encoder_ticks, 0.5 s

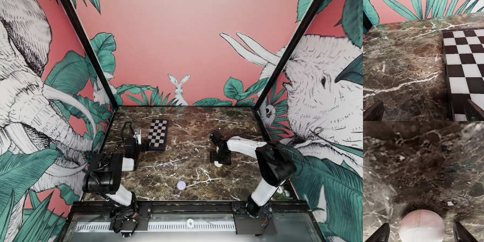R joints 26 100 56 -47 0 36, 252 -175 18, -1 -1 -100, -16 -99 1, 74. L joints 3 91 21 43 -1 7, 382 318 76, 89 4 -45, -1 -99 -12, 93. Camera -121 62 880, 63 -1 -77, -1 -100 1
2349,3190,2688,1518,2042,2456,74,2077,3085,2291,2542,2036,2130,93

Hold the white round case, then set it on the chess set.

2349,3190,2686,1521,2042,2456,34,2077,3085,2291,2542,2036,2130,93
